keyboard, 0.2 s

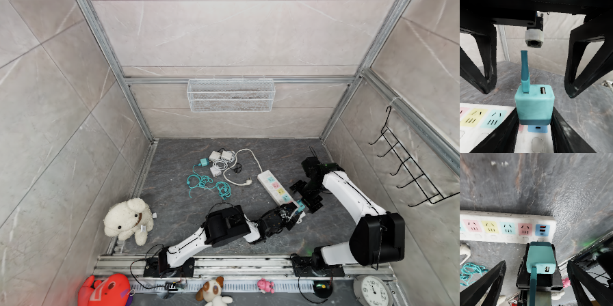R 320 773 349, -11 99 -2, 54 4 -84, 91. L 312 820 336, 84 6 54, 54 -2 -84, 41. Camera 897, 0 77 64, 100 0 0

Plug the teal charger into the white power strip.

L> x41
